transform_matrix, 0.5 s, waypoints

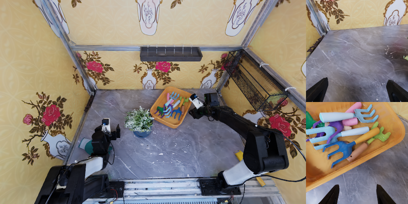R 421 -233 123, 57 25 -78, 52 -85 10, 56. L 326 317 101, 95 4 -31, 2 -100 -7, 88. Camera -60 56 796, 64 -2 -77, -2 -100 0
right matrix: 0.636 0.516 0.574 0.421 0.460 -0.851 0.255 -0.233 0.620 0.102 -0.778 0.123; gripper: 0.056
left matrix: 0.317 0.023 0.948 0.326 -0.058 -0.997 0.044 0.317 0.947 -0.069 -0.315 0.101; gripper: 0.088

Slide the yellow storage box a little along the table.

right matrix: 0.557 0.800 0.222 0.434 0.763 -0.598 0.243 -0.173 0.328 0.034 -0.944 0.127
